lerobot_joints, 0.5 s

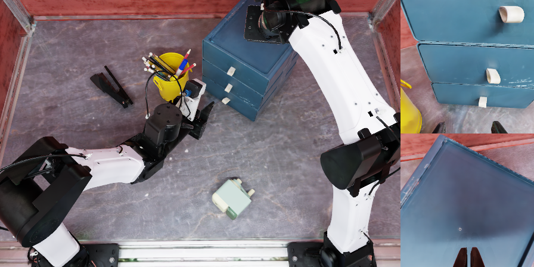R joints 24 119 131 -71 17 27, 472 -146 259, 56 -8 -82, -13 -99 0, 3. L joints -42 104 42 43 -7 -4, 370 -4 114, 78 -54 -32, -57 -82 1, 40. Camera -18 0 822, 39 1 -92, -1 -100 -1
{"right_j1.pos": 24.0, "right_j2.pos": 118.9, "right_j3.pos": 131.2, "right_j4.pos": -71.4, "right_j5.pos": 16.8, "right_j6.pos": 27.2, "right_grip.pos": 3, "left_j1.pos": -41.6, "left_j2.pos": 103.6, "left_j3.pos": 42.5, "left_j4.pos": 42.7, "left_j5.pos": -6.9, "left_j6.pos": -3.7, "left_grip.pos": 45}

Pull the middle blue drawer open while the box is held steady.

{"right_j1.pos": 24.1, "right_j2.pos": 118.7, "right_j3.pos": 131.4, "right_j4.pos": -72.0, "right_j5.pos": 17.5, "right_j6.pos": 27.4, "right_grip.pos": 2, "left_j1.pos": -43.4, "left_j2.pos": 105.9, "left_j3.pos": 46.3, "left_j4.pos": 40.5, "left_j5.pos": -6.5, "left_j6.pos": -2.6, "left_grip.pos": 43}
